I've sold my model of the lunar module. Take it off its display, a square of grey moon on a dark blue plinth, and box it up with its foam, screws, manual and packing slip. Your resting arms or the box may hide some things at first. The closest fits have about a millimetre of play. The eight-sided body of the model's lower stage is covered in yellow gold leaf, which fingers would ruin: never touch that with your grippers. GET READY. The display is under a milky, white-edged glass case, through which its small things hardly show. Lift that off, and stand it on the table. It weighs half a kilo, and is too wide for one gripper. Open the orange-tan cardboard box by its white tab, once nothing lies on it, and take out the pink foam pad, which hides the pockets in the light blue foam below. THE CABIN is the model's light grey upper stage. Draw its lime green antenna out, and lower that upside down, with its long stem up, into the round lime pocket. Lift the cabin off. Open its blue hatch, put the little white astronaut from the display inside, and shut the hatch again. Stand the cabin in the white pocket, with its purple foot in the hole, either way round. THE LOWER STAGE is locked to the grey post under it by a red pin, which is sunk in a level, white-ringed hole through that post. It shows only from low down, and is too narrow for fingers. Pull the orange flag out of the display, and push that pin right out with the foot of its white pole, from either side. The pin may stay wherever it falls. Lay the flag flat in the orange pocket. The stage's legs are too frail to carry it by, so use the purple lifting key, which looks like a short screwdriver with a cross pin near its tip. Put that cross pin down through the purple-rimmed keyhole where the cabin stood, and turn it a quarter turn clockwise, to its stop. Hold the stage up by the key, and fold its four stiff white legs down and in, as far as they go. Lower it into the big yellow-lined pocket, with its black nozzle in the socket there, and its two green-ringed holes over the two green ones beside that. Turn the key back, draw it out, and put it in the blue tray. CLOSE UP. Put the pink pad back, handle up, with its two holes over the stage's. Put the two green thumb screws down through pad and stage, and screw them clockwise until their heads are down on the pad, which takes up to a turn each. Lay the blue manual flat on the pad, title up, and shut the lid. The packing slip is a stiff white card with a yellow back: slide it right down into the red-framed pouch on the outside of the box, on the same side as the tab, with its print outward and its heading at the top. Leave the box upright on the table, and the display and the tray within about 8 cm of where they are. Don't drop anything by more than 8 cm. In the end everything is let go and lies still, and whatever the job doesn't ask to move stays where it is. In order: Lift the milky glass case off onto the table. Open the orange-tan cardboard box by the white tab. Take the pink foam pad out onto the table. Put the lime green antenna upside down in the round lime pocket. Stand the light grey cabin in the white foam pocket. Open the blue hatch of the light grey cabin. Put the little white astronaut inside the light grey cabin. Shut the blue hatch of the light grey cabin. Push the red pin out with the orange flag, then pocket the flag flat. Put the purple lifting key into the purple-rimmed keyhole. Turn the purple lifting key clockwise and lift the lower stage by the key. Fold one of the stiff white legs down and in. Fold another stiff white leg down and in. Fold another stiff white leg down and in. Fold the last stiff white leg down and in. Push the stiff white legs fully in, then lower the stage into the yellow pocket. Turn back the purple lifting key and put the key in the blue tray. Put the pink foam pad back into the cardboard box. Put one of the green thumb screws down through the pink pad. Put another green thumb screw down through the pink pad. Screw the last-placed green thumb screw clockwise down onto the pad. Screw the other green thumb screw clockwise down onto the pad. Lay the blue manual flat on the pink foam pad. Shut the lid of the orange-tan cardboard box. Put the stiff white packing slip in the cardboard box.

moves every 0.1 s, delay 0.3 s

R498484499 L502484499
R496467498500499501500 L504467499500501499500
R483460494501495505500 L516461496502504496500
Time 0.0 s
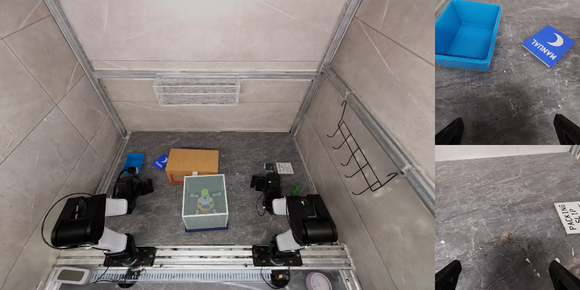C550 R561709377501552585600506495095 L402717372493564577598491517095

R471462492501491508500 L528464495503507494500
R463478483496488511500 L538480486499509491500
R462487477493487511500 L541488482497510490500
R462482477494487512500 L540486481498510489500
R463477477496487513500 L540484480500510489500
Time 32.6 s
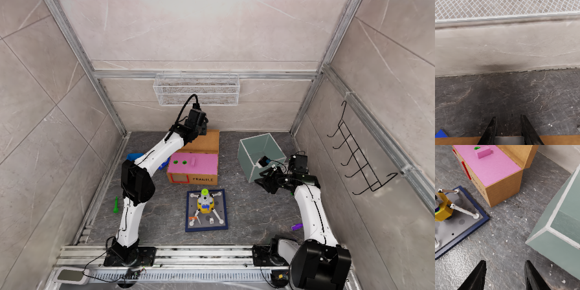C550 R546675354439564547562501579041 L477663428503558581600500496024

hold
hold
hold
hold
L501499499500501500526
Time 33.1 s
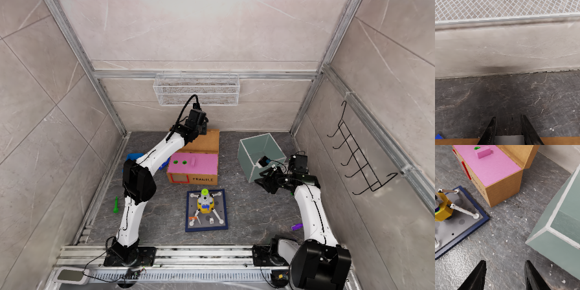C550 R546675354439564547562501579041 L477664429503557582600500496024

L501499499500501500526
L499499498500500500515
L498498498
L497498498
L497498498
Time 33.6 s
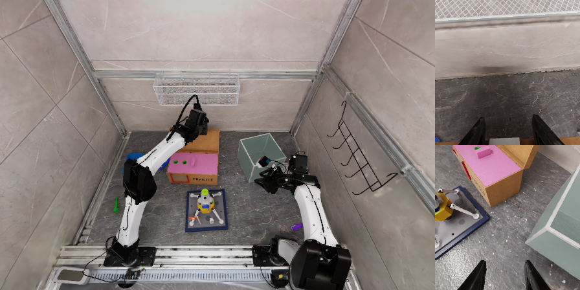C550 R546675354439564547562501579041 L478665430505558582600499495049

L497498498
L497498498
L497498498
L497498498
L497498498
L497498498
L498498498
L498497498
L499496498
L499495498
L500495499
L500495499
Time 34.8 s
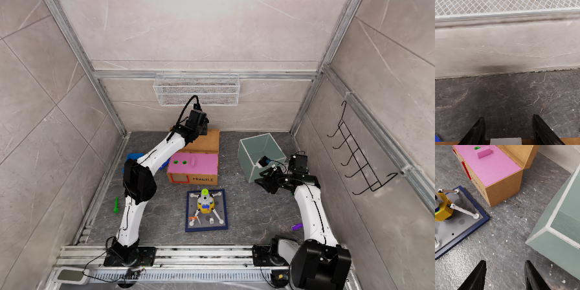C550 R546675354439564547562501579041 L478665430504558581600500495049

L500497499
hold
hold
hold
hold
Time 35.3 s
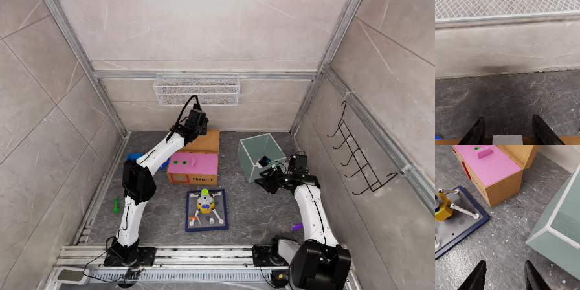C550 R546675354439564547562501579041 L477664429504558582600499495049

hold
L500496493
L499492486499500500500
L498487479
L499482476499500500500
L499491470494500500500
L499501466489500500500
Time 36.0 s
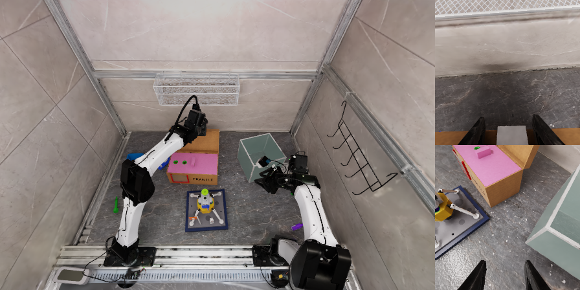C550 R546675354439564547562501579041 L476664427503559581600500496049

L496525462480501501496
L495543458473501501495
L495558454467502502500
L495565451463502502500
L495561452464502501500
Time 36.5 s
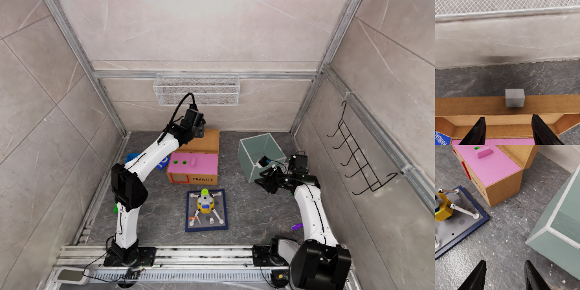C550 R546675354439564547562501579041 L474660416503565576600500496047

L495558454466501501500
L497555461469500501500
L497554467471499502500
L497552473474499502500
L497546478478498501500
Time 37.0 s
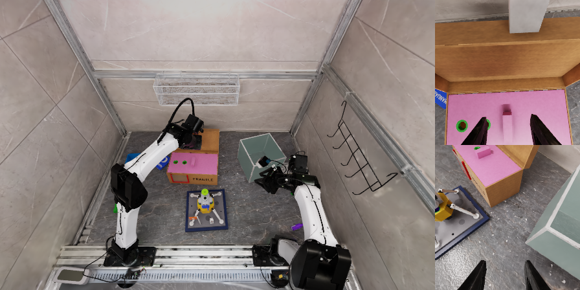C550 R546675354439564547562501579041 L472674400504587550600499494045

L498532486484498500500
L498524491488498500500
L499522494490499501500
L499520496492499501500
L500517497493499501500
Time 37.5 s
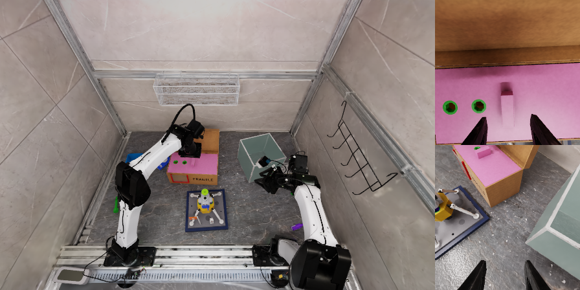C550 R546675354439564547562501579041 L471685393503595531600499494045

L500516498494499501500
L500514498495499501500
L499508499497499500500
hold
hold
